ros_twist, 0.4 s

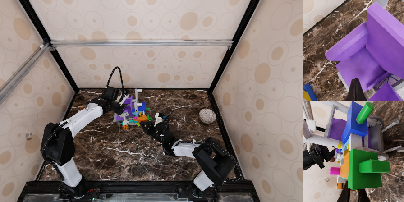R 325 -14 146, 69 68 -26, 7 -42 -90, 13. L 445 126 155, 56 -21 -80, -56 -81 -18, 0. Camera -109 -58 888, 64 -1 -77, 0 -100 1

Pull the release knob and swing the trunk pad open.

right_twist: {linear: {x: 0.000, y: 0.000, z: 0.000}, angular: {x: 0.00, y: 0.00, z: 0.00}}
right_gripper: {position: 0.007}
left_twist: {linear: {x: -0.038, y: 0.026, z: -0.003}, angular: {x: 0.00, y: 0.00, z: 0.19}}
left_gripper: {position: 0.000}
